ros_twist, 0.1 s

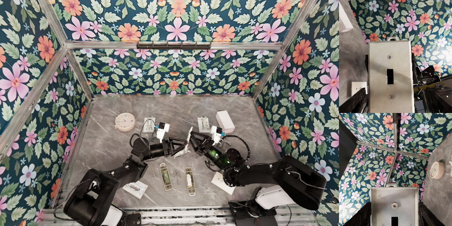R 275 -45 247, 71 68 19, 27 -1 -96, 66. L 239 -2 244, 12 -99 5, -31 1 95, 86. Camera -108 106 923, 61 -8 -79, -11 -99 2

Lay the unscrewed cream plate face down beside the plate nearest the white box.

right_twist: {linear: {x: 0.089, y: -0.069, z: -0.074}, angular: {x: -0.62, y: 0.20, z: -0.04}}
right_gripper: {position: 0.025}
left_twist: {linear: {x: 0.007, y: 0.100, z: -0.036}, angular: {x: 0.44, y: -0.31, z: 0.23}}
left_gripper: {position: 0.087}
